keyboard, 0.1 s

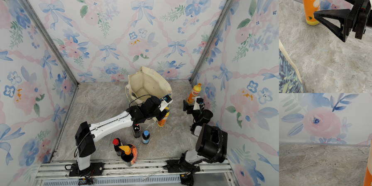R 367 738 487, -10 7 99, 99 0 10, 87. L 159 658 374, 74 52 43, 50 0 -86, 31. Camera 918, -1 80 61, 100 1 0

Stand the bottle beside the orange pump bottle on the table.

R> a4 r4 s2 q1 L> a2 r10 s1 x31
